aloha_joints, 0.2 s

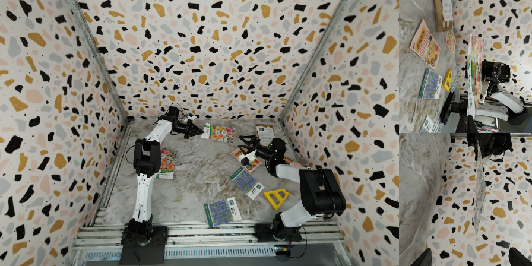R joints 1 90 36 44 -50 -98, 391 -168 200, 62 78 -12, 7 10 99, 72. L joints -12 135 118 -47 77 -28, 463 41 202, -11 -97 -20, 0 -20 98, 2. Camera -132 77 902, 64 -3 -76, -3 -100 2
[-0.207, 2.362, 2.056, -0.816, 1.344, -0.481, 0.02, 0.021, 1.577, 0.630, 0.768, -0.867, -1.717, 0.76]

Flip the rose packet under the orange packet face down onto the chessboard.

[-0.206, 2.368, 2.056, -0.816, 1.339, -0.484, 0.00, 0.052, 1.618, 0.718, 0.690, -0.854, -1.753, 0.75]
